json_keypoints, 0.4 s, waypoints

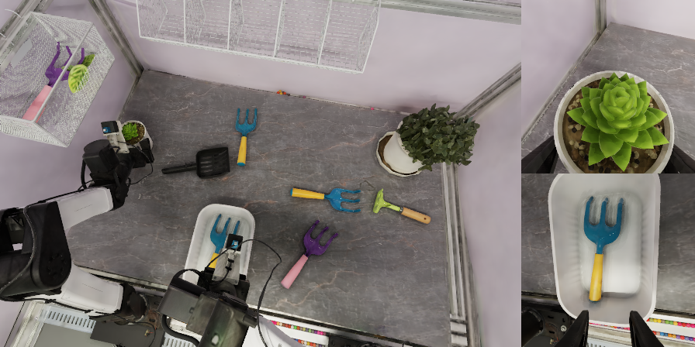R 122 83 145, 31 20 -93, 0 -98 -21, 38. L 437 459 67, 81 29 -52, 33 -94 0, 90. Camera 152 -2 781, 35 7 -94, 19 -98 0
{"right": {"points": [84.6, 58.9, 256.6, 122.2, 111.5, 151.4, 121.9, 54.6, 139.0]}, "left": {"points": [340.2, 425.2, 129.6, 455.4, 407.4, 67.5, 418.5, 511.4, 67.3]}}

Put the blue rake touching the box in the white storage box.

{"right": {"points": [149.2, 70.6, 246.9, 192.7, 124.7, 144.7, 190.9, 68.2, 130.7]}, "left": {"points": [340.4, 424.9, 129.7, 446.7, 432.0, 67.7, 428.1, 485.1, 67.5]}}
